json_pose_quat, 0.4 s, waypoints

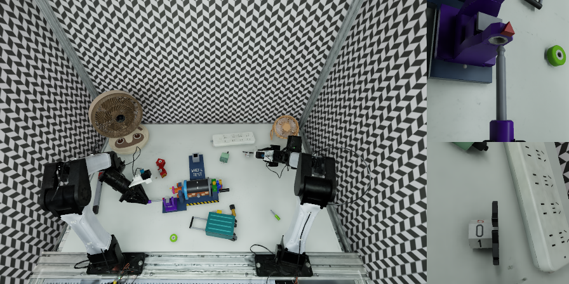R 473 -282 69, 56 63 -54, 75 -11 65, 23. L 220 235 81, -30 -70 -65, -85 -11 51, 12. Camera -114 -60 871, 64 1 -77, 1 -100 -1
{"right": {"position": [0.473, -0.282, 0.069], "rotation": [0.009, 0.567, 0.668, 0.482], "gripper": 0.023}, "left": {"position": [0.220, 0.235, 0.081], "rotation": [0.406, 0.741, -0.527, 0.089], "gripper": 0.012}}

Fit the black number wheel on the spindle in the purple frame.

{"right": {"rotation": [0.008, 0.566, 0.668, 0.482]}, "left": {"position": [0.222, 0.231, 0.081], "rotation": [0.417, 0.739, -0.522, 0.085], "gripper": 0.000}}
